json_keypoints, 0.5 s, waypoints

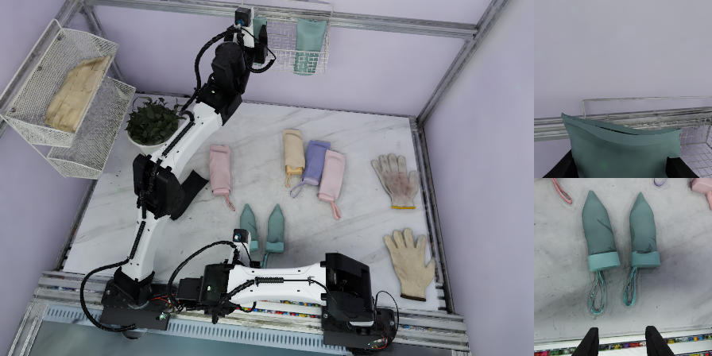R 87 10 137, 58 -15 -80, -3 -99 17, 35. L 625 56 442, 97 -14 18, -14 -99 -2, 54. Camera -124 -39 991, 48 3 -87, 10 -99 3
{"right": {"points": [17.7, 28.3, 233.3, 87.6, 36.9, 132.4, 85.9, -17.0, 141.5]}, "left": {"points": [507.9, 73.1, 420.7, 619.6, 19.4, 441.5, 630.0, 92.8, 442.6]}}

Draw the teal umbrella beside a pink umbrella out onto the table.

{"right": {"points": [17.5, 27.9, 233.0, 87.9, 37.2, 132.5, 86.1, -17.1, 141.2]}, "left": {"points": [512.6, 70.0, 413.2, 625.3, 21.7, 432.4, 634.3, 84.2, 433.0]}}
